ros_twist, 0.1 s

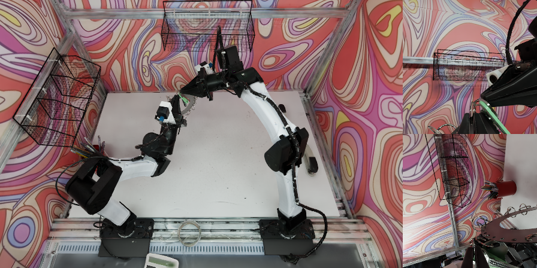R 384 73 374, -1 95 -31, -6 -31 -95, 2. L 364 104 351, 87 -21 45, -24 -97 1, 3. Camera -184 -1 937, 56 2 -83, 1 -100 -2

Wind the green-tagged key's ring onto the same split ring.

right_twist: {linear: {x: 0.001, y: -0.003, z: 0.002}, angular: {x: 0.00, y: 0.00, z: 0.00}}
right_gripper: {position: 0.000}
left_twist: {linear: {x: 0.003, y: -0.003, z: -0.006}, angular: {x: 0.01, y: 0.03, z: -0.01}}
left_gripper: {position: 0.000}
